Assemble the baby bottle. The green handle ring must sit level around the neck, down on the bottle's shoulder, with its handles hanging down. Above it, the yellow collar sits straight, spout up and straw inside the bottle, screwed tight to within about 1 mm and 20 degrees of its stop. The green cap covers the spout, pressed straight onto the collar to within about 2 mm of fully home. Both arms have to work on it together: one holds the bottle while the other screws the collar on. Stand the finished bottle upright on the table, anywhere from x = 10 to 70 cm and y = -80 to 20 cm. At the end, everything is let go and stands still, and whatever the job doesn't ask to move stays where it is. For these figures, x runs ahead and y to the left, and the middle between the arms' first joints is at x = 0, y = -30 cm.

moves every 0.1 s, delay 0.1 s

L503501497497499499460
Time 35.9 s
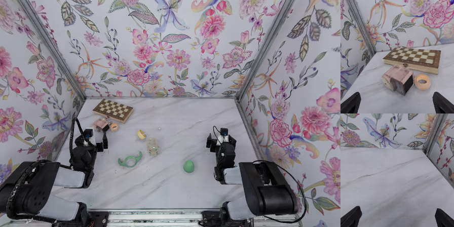C550 R566676361517526595598491485093 L401668359485510598597521513093

L506502495494498497460
L510502491490496496460
L511503489488494494472
L510507488485493493482
L508512488482491493495
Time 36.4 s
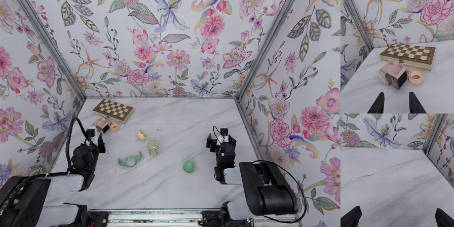C550 R566676361517526595598491485093 L407667356485519597598518512027

L507515486480490493500
L508515484479490493500
L508515481478489492500
L508514479477488492500
L509514477477488492500
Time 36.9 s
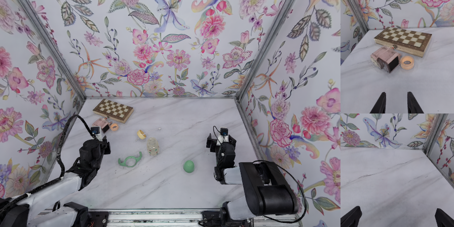C550 R566676361517526595598491485093 L413670352481542589598512515026

L509514475476487492500
L510514473475487492500
L511513471474486492500
L511516470472486492500
L511517467471486492500
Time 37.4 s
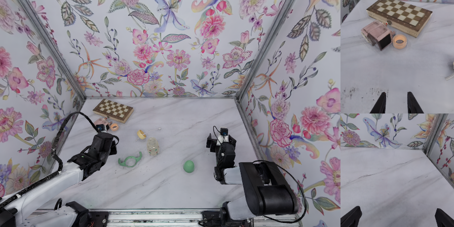C550 R566676361517526595598491485093 L422672346480567572597505523026

L512516466471486492500
L515515465471487491500
L516513466472488491500
L514512467474489492500
L510509471479491494500
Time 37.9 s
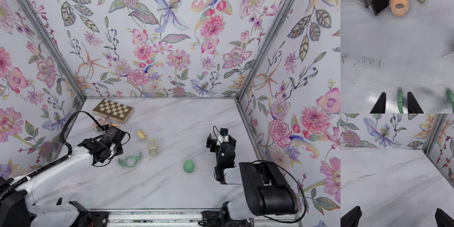C550 R566676361517526595598491485093 L429676338481587545594503534026

L509507474481492495500
L508504477484493495500
L508503481486494496500
L507502483487495497500
L504501486490496498500
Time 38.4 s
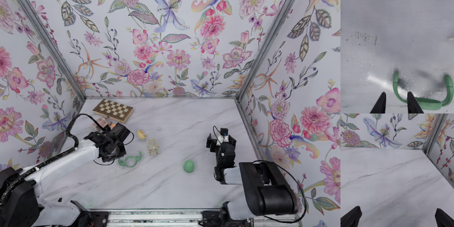C550 R566676361517526595598491485093 L433678332485595529592502540026

L504501487490497498500
L504501486490497498500
L505500487490496498500
L503500489492497499500
L501499490494498500500
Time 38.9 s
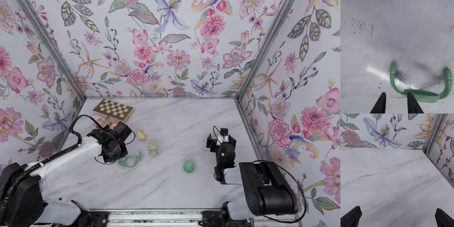C550 R566676361517526595598491485093 L435679330488597521590502543026

L500499492495499501500
L499498493496499501500
L499498494496499502500
L499498494496499502500
L499499495497499501500
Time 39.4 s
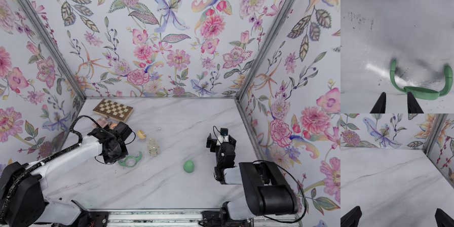C550 R566676361517526595598491485093 L436679329488598518590503543026

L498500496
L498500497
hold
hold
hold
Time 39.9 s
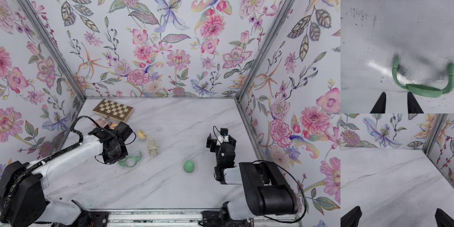C550 R566676361517526595598491485093 L435679328487598516590505544026

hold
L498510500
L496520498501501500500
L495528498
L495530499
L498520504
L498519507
